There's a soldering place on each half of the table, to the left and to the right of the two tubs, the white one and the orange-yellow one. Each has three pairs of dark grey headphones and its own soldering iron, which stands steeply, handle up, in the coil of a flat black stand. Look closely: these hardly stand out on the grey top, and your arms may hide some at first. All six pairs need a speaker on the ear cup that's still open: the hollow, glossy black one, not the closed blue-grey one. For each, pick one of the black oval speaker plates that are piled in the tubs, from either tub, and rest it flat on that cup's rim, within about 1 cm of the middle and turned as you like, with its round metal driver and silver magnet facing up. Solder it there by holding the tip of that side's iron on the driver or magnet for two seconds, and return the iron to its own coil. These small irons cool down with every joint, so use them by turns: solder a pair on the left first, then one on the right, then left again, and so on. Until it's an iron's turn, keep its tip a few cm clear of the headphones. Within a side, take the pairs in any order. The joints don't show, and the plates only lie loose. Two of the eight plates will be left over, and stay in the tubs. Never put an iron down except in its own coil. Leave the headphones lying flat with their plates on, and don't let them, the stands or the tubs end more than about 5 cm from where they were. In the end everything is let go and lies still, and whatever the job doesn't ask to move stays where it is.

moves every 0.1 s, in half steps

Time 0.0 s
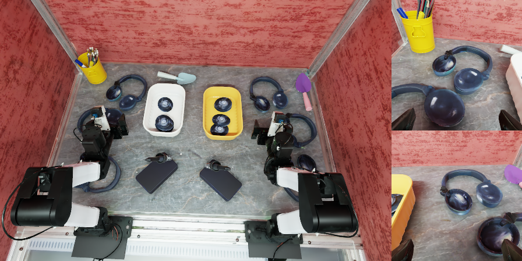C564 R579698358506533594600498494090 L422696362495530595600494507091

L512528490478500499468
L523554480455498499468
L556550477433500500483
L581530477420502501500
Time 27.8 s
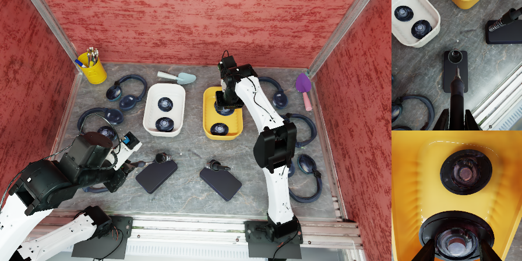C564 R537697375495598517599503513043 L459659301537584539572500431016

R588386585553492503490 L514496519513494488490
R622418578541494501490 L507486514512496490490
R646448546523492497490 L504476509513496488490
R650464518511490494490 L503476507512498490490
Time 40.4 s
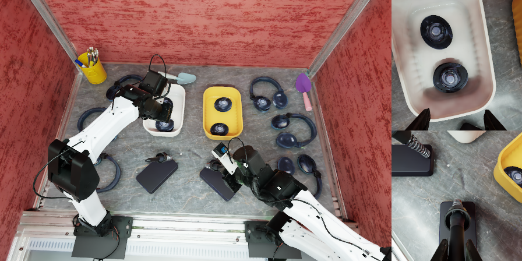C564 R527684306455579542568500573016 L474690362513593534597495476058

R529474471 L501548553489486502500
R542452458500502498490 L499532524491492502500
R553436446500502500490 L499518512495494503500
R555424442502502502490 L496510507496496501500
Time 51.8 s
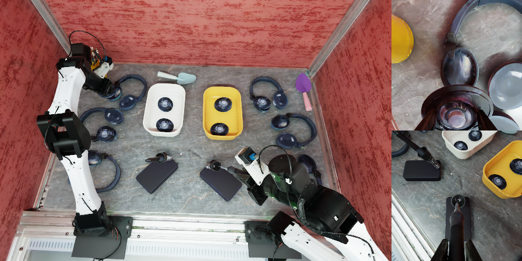C564 R538659295450572548568499573016 L409701397503594533592510462044

L500474502506500499490
L500476500
L500480500
L498486500
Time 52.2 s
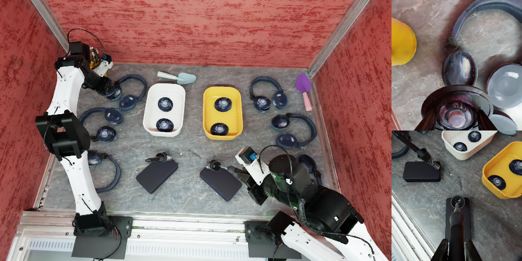C564 R538659295450571548569499573016 L410698398504593535592511462044

L498494500
hold
R500504498
hold
R500504500
R500504500
R500504500
R500506500
R500504500
R500504500 L500504498
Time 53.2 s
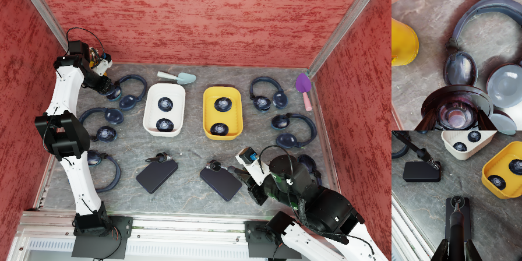C564 R538659295450571549569499573016 L410697398504593536592511462044

L500504498
L500506498
R498504502 L500512508502500500490
R495506505 L502518519
R490516510 L505536534506500501490
R487522514498498498490 L509556545506500501490
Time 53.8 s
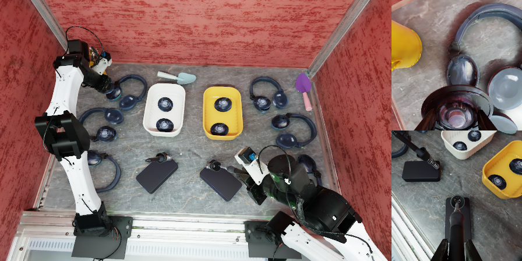C564 R538660296450572548569499573016 L409696399504592538592512462044

R486530517 L511584545
R484532519497498497490 L512602541496498499490
R484530517 L513594527492500500490
R484528515498498498490 L513578517492500500490
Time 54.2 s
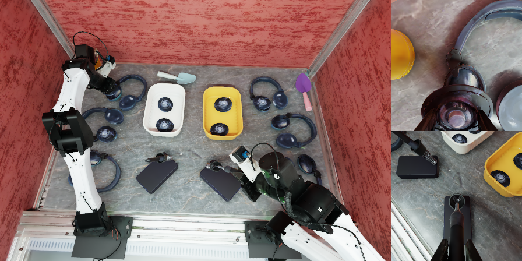C564 R536667298452574546569499572016 L410707404504593537592511462044

R487522514 L510554510
R487516512500498500490 L507542508
R487514512500498500490 L507538508
R487512512 L507538506
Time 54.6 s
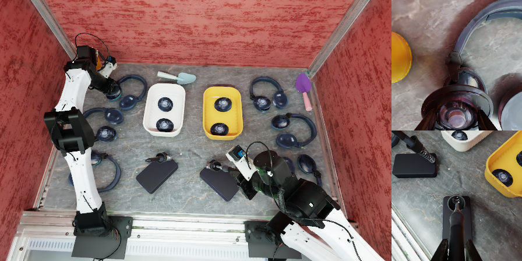C564 R534670300453575546569500572016 L410708405504592538592512462044

R488514510498498498490 L508540502494498501490
R490514508 L508540500494498501490
R490512506 L508540500494500501490
R493510503498498500490 L508540500494500501490
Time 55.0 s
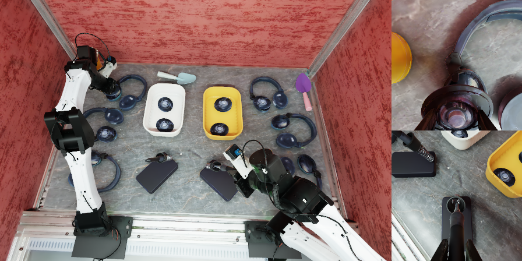C564 R533673301454576545569500572016 L410709405504593538592511463044

R496504501 L506538499494500501490
R496502499 L502528498
L498514498
hold
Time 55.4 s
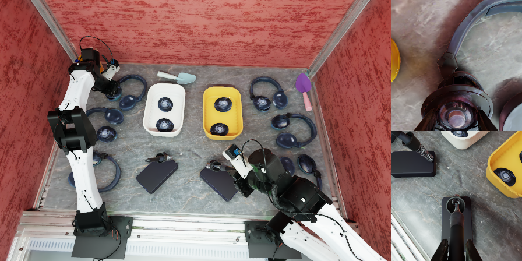C564 R533673301454577545569500572016 L411713405504593536592511462044

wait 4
L499500496
L499498496
L499500496
L499500496
L499498496
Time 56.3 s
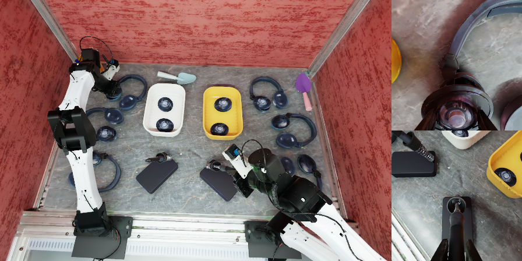C564 R533673301453577544569500573016 L411713405504593536592511462044

R498500500 L501498496498500500518
R496498501502498500490 L501500496498500500518
R496500501 L501498496498500500514
R496500501 L500492500
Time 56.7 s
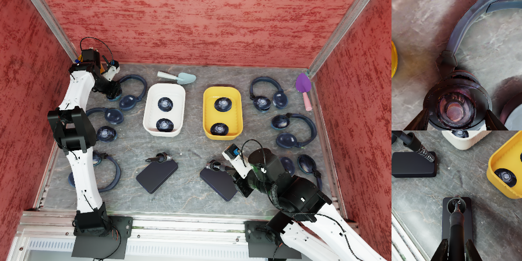C564 R533673301453576544569500573016 L411714404504594535592510462060

L499474506506500501500
R497498497 L500454510510500502500
L501418513518500502500
L501384515526500502500
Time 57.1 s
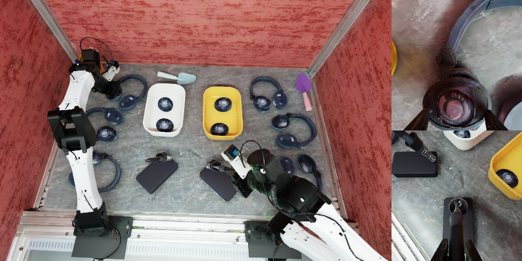C564 R532673301452576544568500574016 L411713404503594535592511462060

L513354497533504501474
R502500502 L525344479535506499474
R499500504502500500490 L546362440529510496485
R497502505 L565384418524514491500
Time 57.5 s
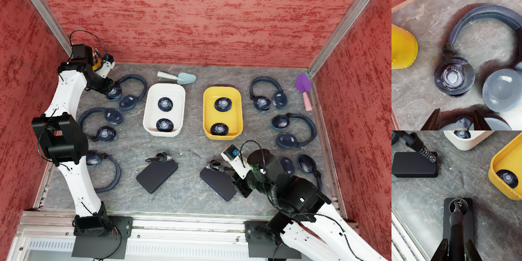C564 R532673301452576544568500574016 L414695395503591542592514462034

R494506507 L582410393517518487500
R492510509 L588420384513520486500
R489516512 L588424378511520486500
R486520515 L586426375512518484500
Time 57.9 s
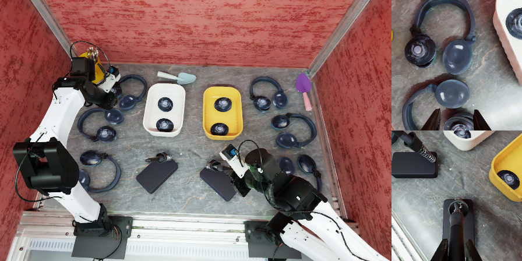C564 R531675302452576544568500574016 L426686372511590542588511454034

R484526517500500500490 L585428371510518484500
R482528519498500500490 L585434363506516483500
R482528517 L586438359503516484500
R483526515498500498490 L584444357499514484500
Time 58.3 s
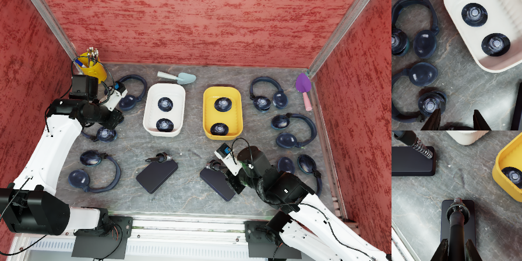C564 R529681305454579542567500574016 L438676349519588544584508447034

R488518510 L581446354497514485500
R492512509498502500490 L577450353497512485500
R499508506 L574452354497510485500
R500504502 L570452357497508487500
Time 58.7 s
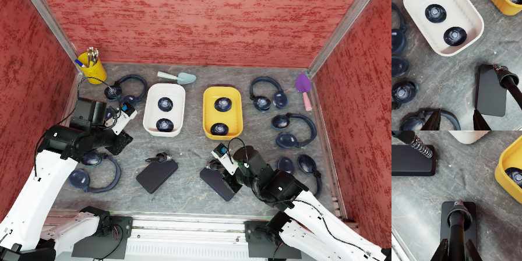C564 R527683306454579541567500574016 L452667325529586542579504438034

L565460377500506490500
L559470396500504490500
L546486430502500492500
L534496458501498494500
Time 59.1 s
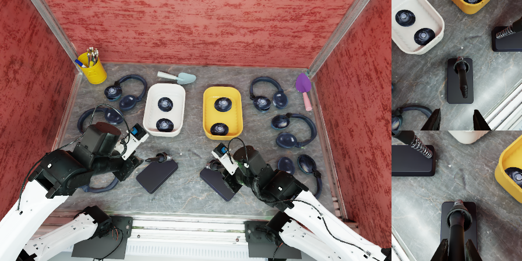C564 R527683306454579541567500574016 L462663308537584540572500431034

L519504486501494496500
L510506500503496497500
L507498508505496497500
L506490510507498495500
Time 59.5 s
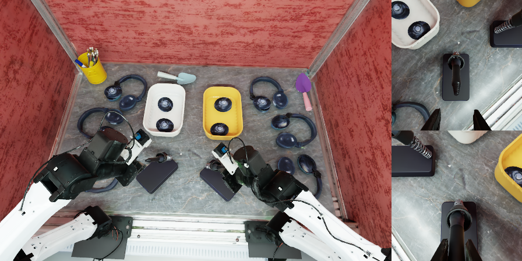C564 R527683306455579541568501573016 L463666305536586537573499432034

L510484510508498493500
L510484510508498493500
L510484510508500493500
L510484510508500493500
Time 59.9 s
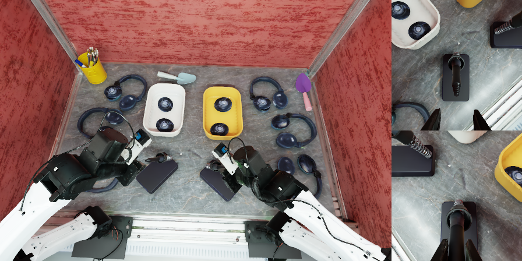C564 R527683306455579541568501573016 L463666305536585538574499432034

L508484510507500495500
L505486507507500495500
L503490505
L502492502
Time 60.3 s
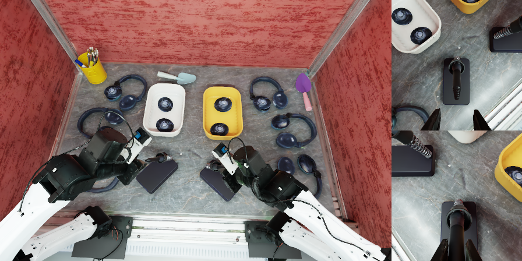C564 R527684306455579541568501573016 L464664306538583541574500432034

L502496500
hold
hold
hold
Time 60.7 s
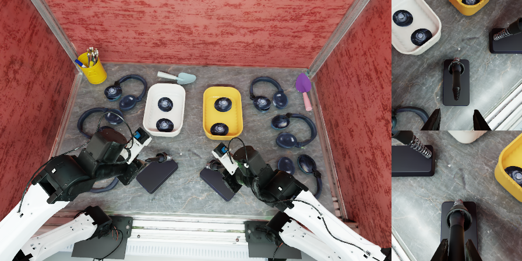C564 R527684306455579541568501573016 L464664306538583541574500432034

hold
R500500500500498498519 L510502512505500495500
R500500500500498498519 L518504522510500490500
R502502498500498498516 L528526533517500485500
L531546535520500482500
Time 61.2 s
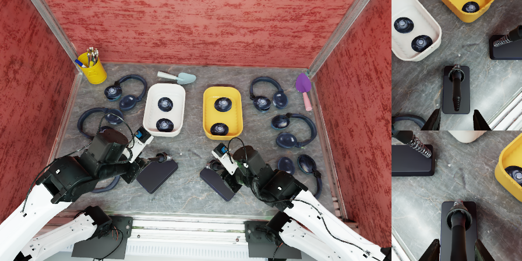C564 R527684306455579541568501573033 L467667309541579545574500432034

R508498491498500498500 L531564535520500482500
R516494485497500497500 L535566538520500482500
R529474471 L530558533516500485500
R541452460 L525548526512500490500
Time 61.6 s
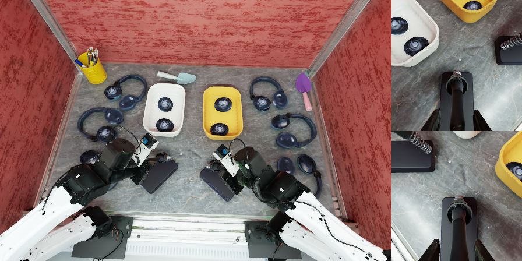C564 R529683303456580540568501573033 L469680312544575549574500432034

R545418461501504504500 L517526518508500493500
R544396465505508507500 L512516511
R520406494500518508500 L505512507502500498500
R496424520492528507500 L502514502
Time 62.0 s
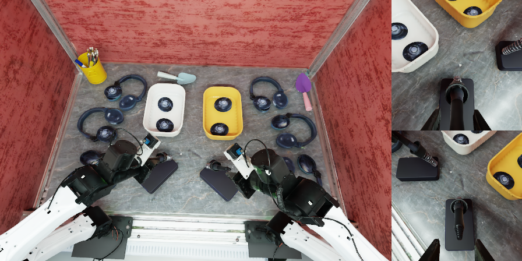C564 R532666301452575546570501571033 L471681314547572551574500432034

R472466565481540504527 L500514500
R457502597471548500527 L498514500
R469536624467556499515 L498514498
R484544640471560502500 L498514498
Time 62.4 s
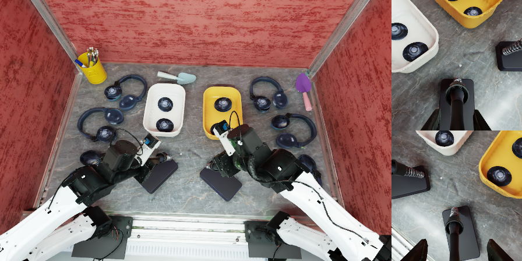C564 R526671315466585541584508553060 L471682314546572551574500433034

R507546647473562502500 L498512498497500503466
R513544648475562503500 L500506500498500502466
R517552649473562502500 L500504498498500502486
R518562643471560500500 L498504498498500502485
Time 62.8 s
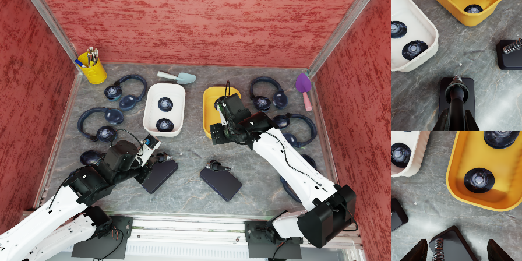C564 R528682340481592535597512522060 L471683314546573551574501433016

R517564629472554498500 L493500492497500503485
R519566612472548496500 L488496487
R518560578475536495500 L477482475
R519556553477528493500 L465468462
